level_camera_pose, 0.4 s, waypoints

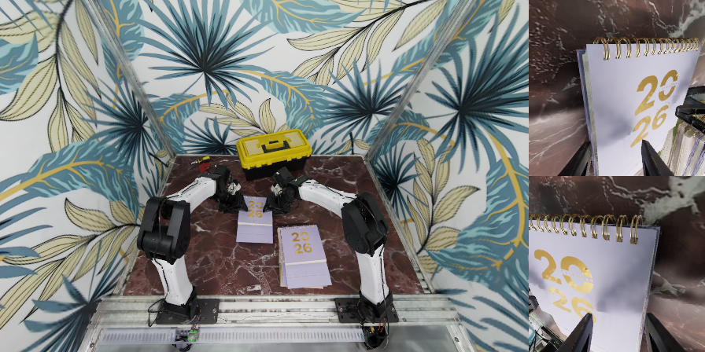R 32 752 394, -51 86 -2, 86 51 -1, 49. L -90 738 391, 51 86 -1, 86 -51 0, 47. Camera 797, 1 78 62, 100 -1 0
R508688348449586498586551499049 L478684348551586499586449500047

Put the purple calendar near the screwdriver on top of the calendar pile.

R504667347443582499582557503049 L483665346559581501581441495047
